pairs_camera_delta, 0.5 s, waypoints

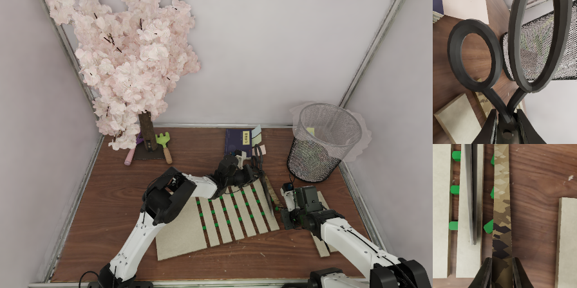R 259 263 900, -13 22 97, 97 -18 18, 21. L 179 124 1003, 88 -6 47, 38 -48 -79, 23. Camera 888, 2 -66 -75

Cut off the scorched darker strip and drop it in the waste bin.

R: position x=+0 y=+9 z=-2 rotation rx=-1.9 ry=-0.3 rz=-0.1 grip=-21 | L: position x=+3 y=-27 z=-19 rotation rx=+5.2 ry=+1.4 rz=-3.6 grip=-23
